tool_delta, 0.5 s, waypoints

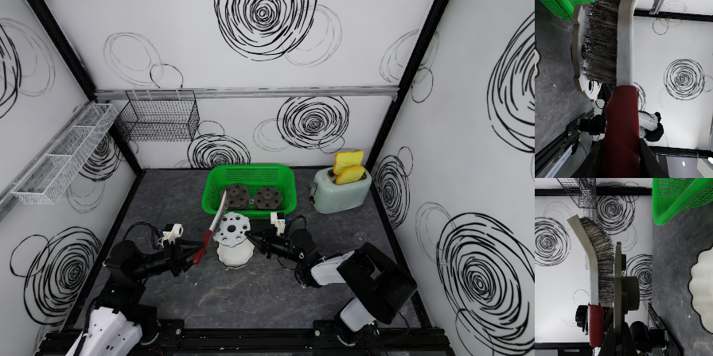R -68 699 389, -93 -1 36, -2 100 -1, 6. L -199 649 316, 93 4 37, 1 -100 8, 31. Camera 882, -1 74 67, 100 1 0

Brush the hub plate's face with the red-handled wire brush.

R500501500500500500494 L475480537506490495469
